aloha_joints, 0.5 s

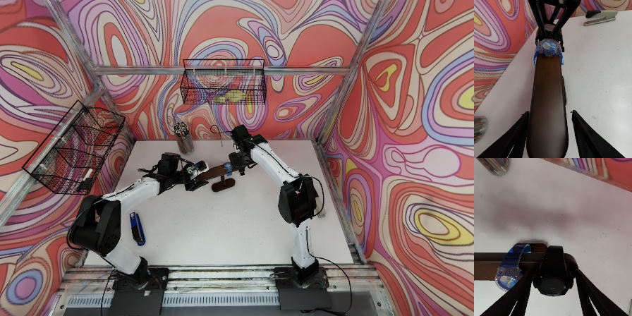R joints 28 119 112 -58 2 7, 444 -77 167, 38 17 -91, 35 -94 -2, 62. L joints -18 95 58 -7 33 45, 383 89 142, 41 -71 -58, -91 -34 -23, 60. Camera -125 -61 899, 63 0 -78, -1 -100 0
[-0.310, 1.655, 1.011, -0.125, 0.582, 0.789, 0.65, 0.490, 2.075, 1.950, -1.020, 0.033, 0.125, 0.66]

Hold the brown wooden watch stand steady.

[-0.313, 1.584, 1.055, -0.210, 0.581, 0.784, 0.81, 0.439, 2.082, 2.167, -1.222, 0.018, 0.075, 0.65]
